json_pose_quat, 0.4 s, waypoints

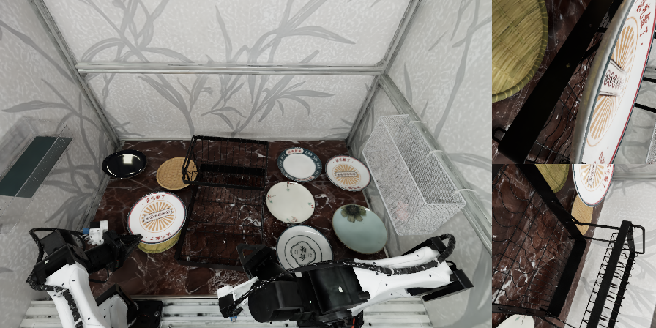R 84 -47 301, 66 56 -49, 37 32 87, 37. L 175 272 174, 66 -54 -52, 40 -34 85, 4. Camera -114 -41 887, 63 -2 -78, -1 -100 1
{"right": {"position": [0.084, -0.047, 0.301], "rotation": [0.212, 0.363, 0.783, 0.458], "gripper": 0.037}, "left": {"position": [0.175, 0.272, 0.174], "rotation": [0.441, 0.790, 0.370, 0.209], "gripper": 0.004}}

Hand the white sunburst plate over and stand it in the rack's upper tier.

{"right": {"rotation": [0.212, 0.363, 0.783, 0.459], "gripper": 0.036}, "left": {"position": [0.144, 0.157, 0.237], "rotation": [0.468, 0.840, 0.248, 0.117], "gripper": 0.000}}
